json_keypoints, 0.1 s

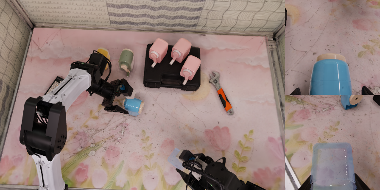R 134 -113 143, 41 57 -71, 81 -58 0, 54. L 359 88 76, -20 -76 -61, -97 26 0, 79. Camera 77 22 911, 35 1 -94, 5 -100 0
{"right": {"points": [84.4, -181.8, 228.1, 103.8, -91.3, 143.2, 163.9, -134.4, 143.3]}, "left": {"points": [383.2, 179.1, 149.3, 311.2, 100.2, 75.8, 406.4, 74.8, 75.7]}}

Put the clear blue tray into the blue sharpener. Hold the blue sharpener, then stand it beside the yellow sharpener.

{"right": {"points": [84.3, -181.9, 227.9, 120.4, -103.5, 143.0, 147.0, -122.6, 143.0]}, "left": {"points": [382.5, 173.6, 131.4, 311.1, 95.1, 57.1, 405.0, 69.5, 57.7]}}
